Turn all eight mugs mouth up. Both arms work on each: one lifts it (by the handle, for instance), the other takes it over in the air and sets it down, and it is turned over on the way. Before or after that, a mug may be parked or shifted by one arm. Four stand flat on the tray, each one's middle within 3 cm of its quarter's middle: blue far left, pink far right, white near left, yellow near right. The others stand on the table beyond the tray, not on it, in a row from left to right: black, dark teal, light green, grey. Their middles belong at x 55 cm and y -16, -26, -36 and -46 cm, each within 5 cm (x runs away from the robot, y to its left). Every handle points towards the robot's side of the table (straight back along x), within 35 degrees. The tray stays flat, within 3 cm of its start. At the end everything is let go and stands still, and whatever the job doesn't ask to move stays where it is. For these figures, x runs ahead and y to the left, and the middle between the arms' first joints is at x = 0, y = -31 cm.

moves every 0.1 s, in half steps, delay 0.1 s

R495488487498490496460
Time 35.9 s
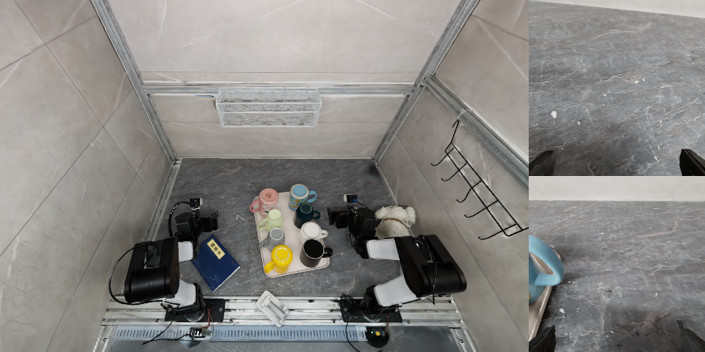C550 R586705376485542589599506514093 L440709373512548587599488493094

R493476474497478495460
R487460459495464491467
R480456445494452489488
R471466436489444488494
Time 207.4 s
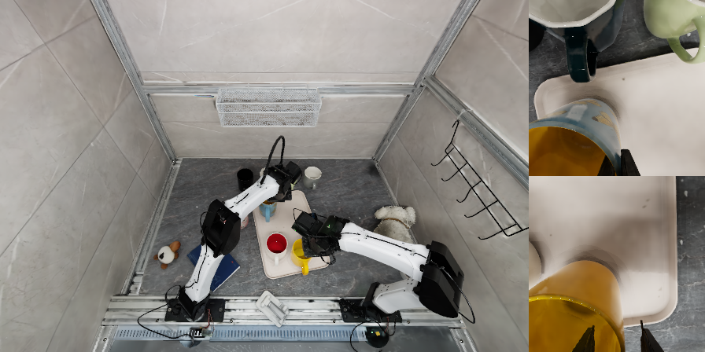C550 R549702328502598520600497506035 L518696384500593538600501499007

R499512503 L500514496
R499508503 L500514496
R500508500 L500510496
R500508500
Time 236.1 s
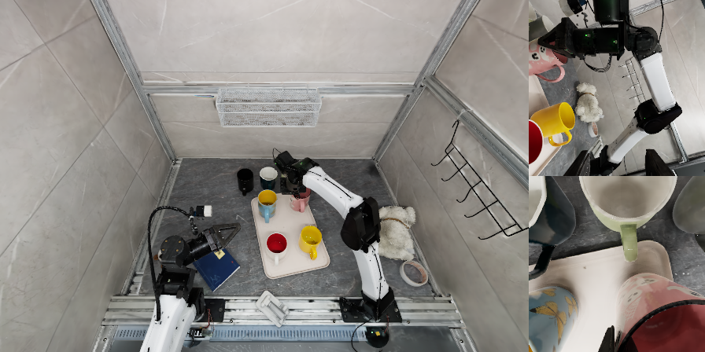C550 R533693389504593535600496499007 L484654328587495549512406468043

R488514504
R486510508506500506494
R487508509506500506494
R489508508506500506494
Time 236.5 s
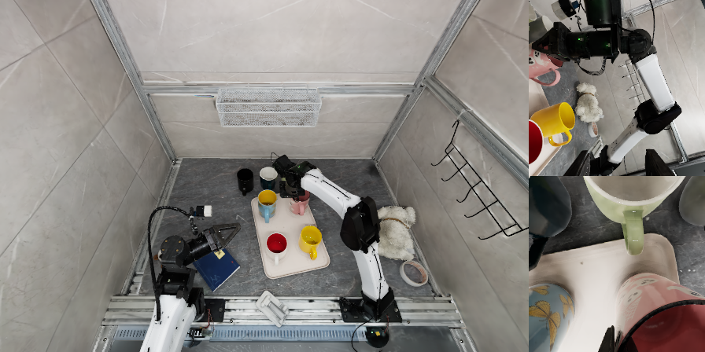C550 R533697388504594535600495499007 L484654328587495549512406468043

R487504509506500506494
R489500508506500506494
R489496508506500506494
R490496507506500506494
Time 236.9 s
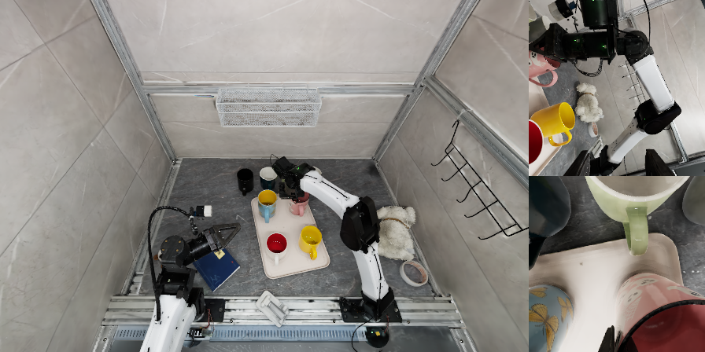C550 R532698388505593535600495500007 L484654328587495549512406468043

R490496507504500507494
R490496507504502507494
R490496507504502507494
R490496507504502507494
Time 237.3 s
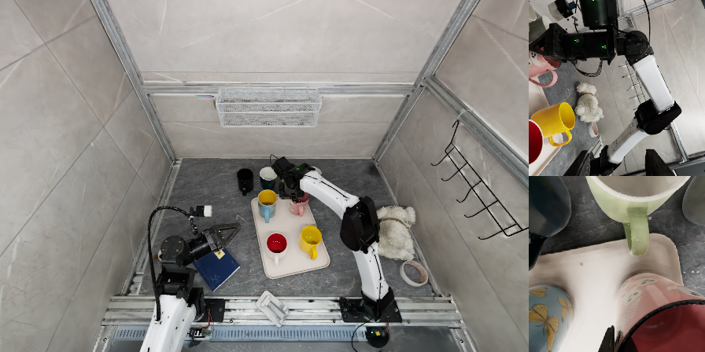C550 R532698388505593536600495499007 L484654328587495549512406468043

R492498506503500505494
R493498504
R495498503
R496498502
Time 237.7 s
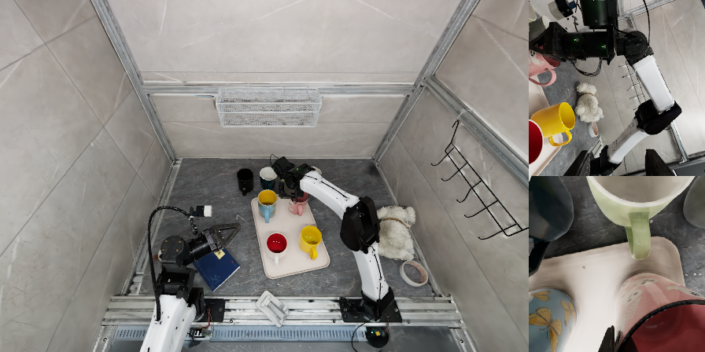C550 R532698389504593537600496499007 L484654328587495549512406468043

R496498500
hold
hold
hold
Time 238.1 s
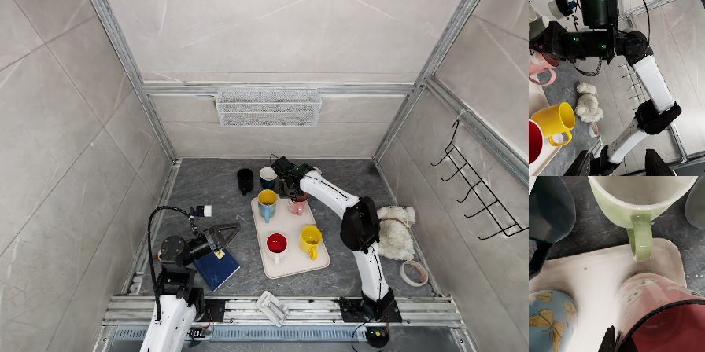C550 R531698389503593537600497499007 L484654328587495549512406468043

R499498498498500501528
R499498498498500501528
R501498497498500501521
R506500494
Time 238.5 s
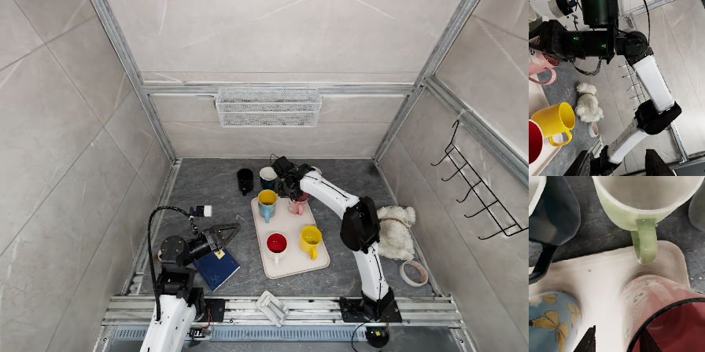C550 R530697390501592538600499499034 L484654328587495549512406468043

R508500494
R508500494
R507484492
R508470489
R509438486
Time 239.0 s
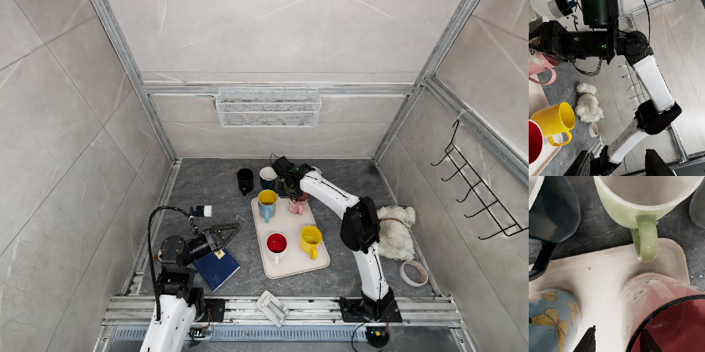C550 R531697389502593537600498499034 L484654328587495549512406468043

R512416484
R543412479
R575420474
R598442471497500495500
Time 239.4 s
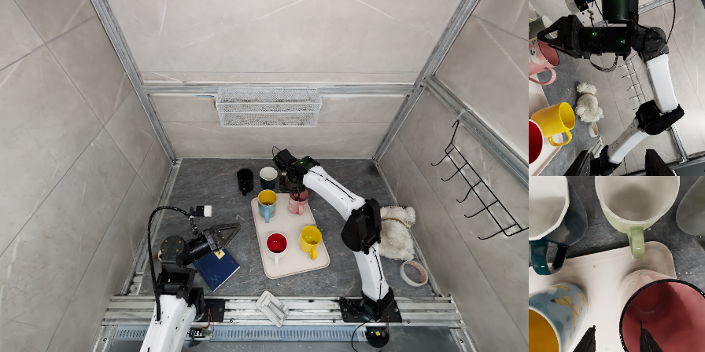C550 R533684388500592539600500499034 L484654328587495549512406468043

R606460478497498495500
R588482483494496494500
R576490485495494496500
R570494487495492496500
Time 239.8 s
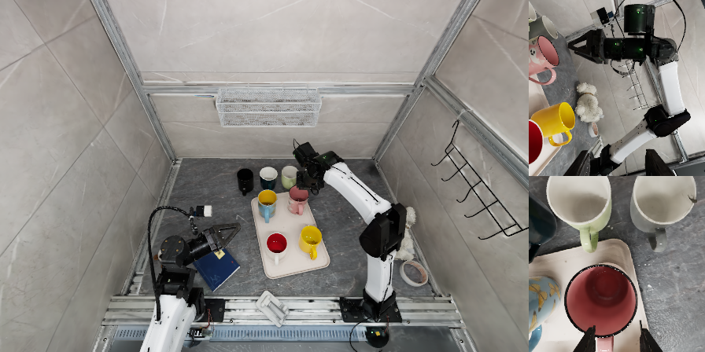C550 R550677386503592538600499496034 L484654328587495549512406468043

R568492487496492497500
R546488493500494500500
R536488495502494499500
R529492496502494499500
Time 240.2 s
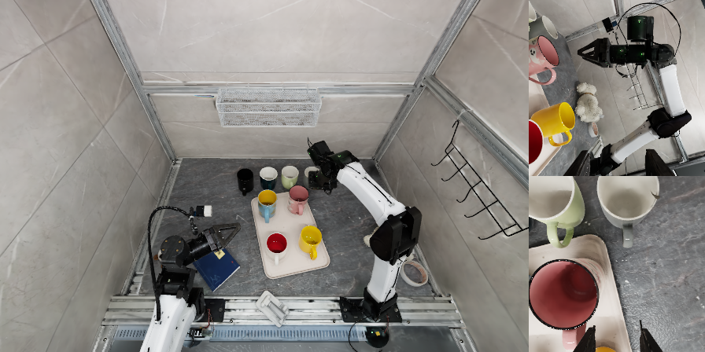C550 R560676384503593537600498496034 L484654328587495549512406468043

R529494496500494500500
R529494498
R527494499
R520496496
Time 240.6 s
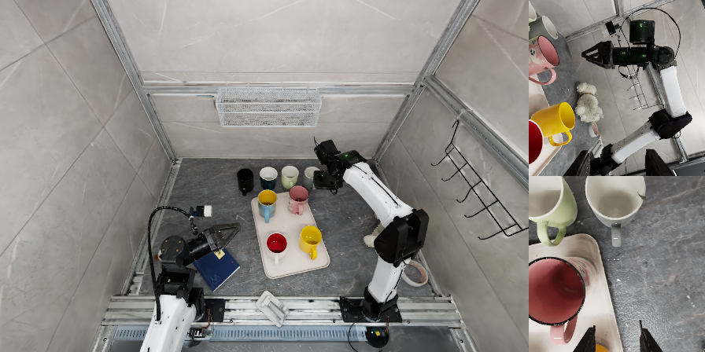C550 R564675383503593537600498497034 L484654328587495549512406468043

R517496498
R517496498
R517496498
R514498497
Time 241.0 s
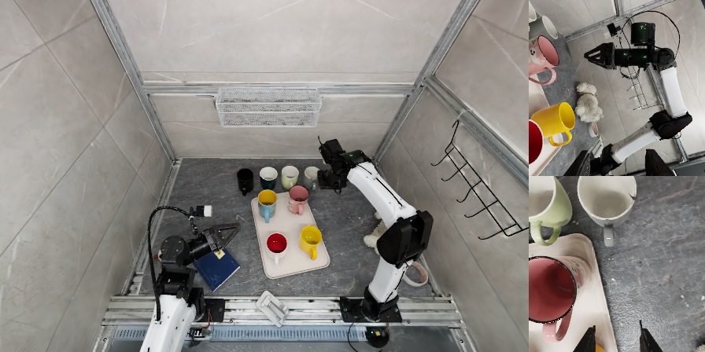C550 R567674383502593537600498497034 L484654328587495549512406468043

R508498498
R504500498
hold
hold
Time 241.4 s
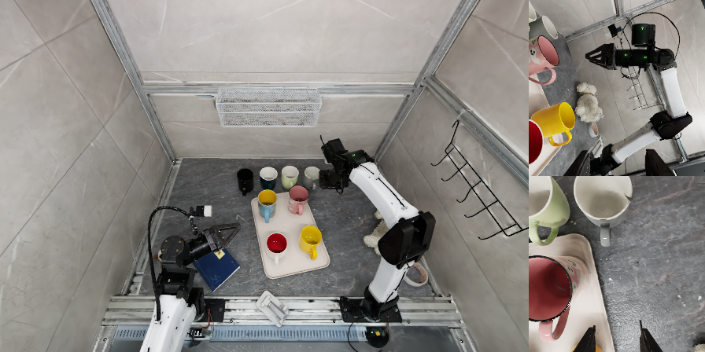C550 R568674383502593537600498498034 L484654328587495549512406468043

hold
hold
hold
hold
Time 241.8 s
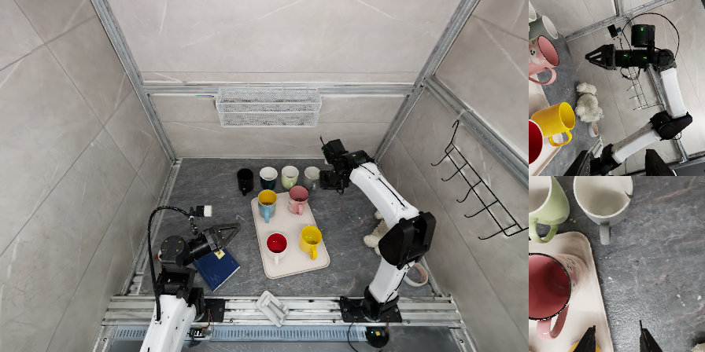C550 R568674383502593536600498499034 L484654328587495549512406468043

hold
hold
hold
hold
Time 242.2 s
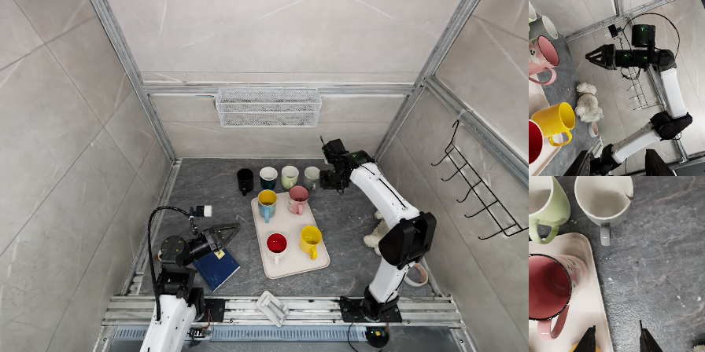C550 R568674383502593537600498499034 L484654328587495549512406468043

hold
hold
hold
hold
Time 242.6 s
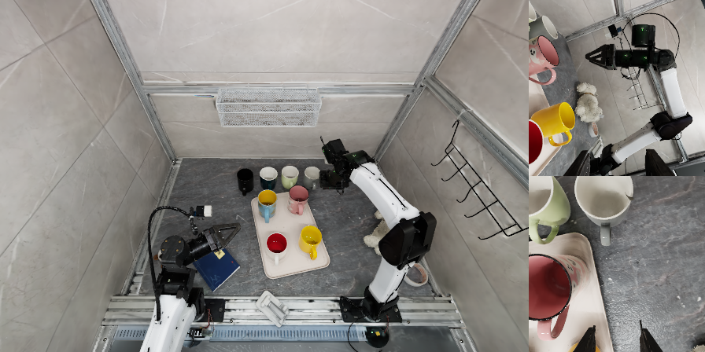C550 R568674383502593537600498499034 L484654328587495549512406468043

hold
hold
hold
hold
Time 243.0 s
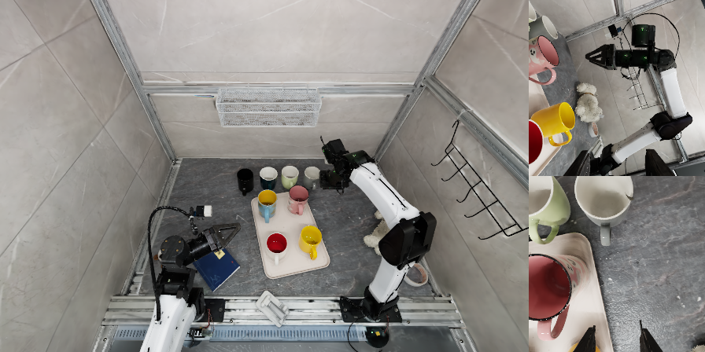C550 R568674383502593537600498499034 L484654328587495549512406468043

hold
hold
hold
hold
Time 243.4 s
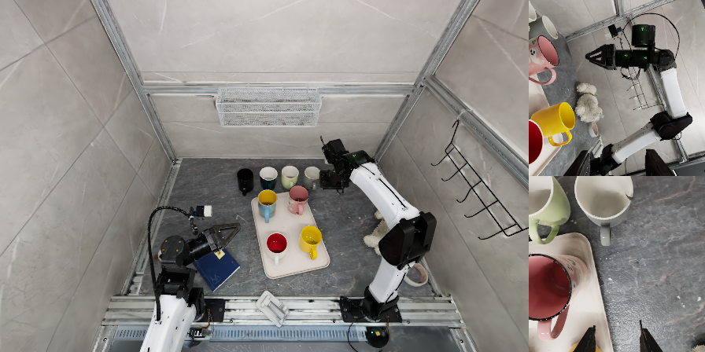C550 R568674383502593537600498499034 L484654328587495549512406468043

done
